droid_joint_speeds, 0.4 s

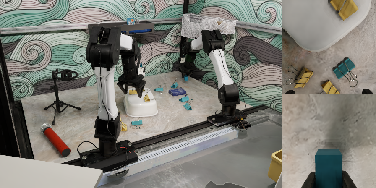R joints -16 136 109 -39 0 1, 535 -454 41, 40 -12 -91, -29 -96 0, 22. L joints -43 87 69 -59 3 14, 222 90 141, 12 -18 -98, -84 -55 0, 73. Camera -756 567 603, 81 -43 -39, -47 -88 0

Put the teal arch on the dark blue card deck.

[0.49, -0.52, -0.62, -0.19, 0.62, 1.57, 0.92, 0.07, -0.41, -0.43, -0.02, -0.37, -1.36, 0.21]
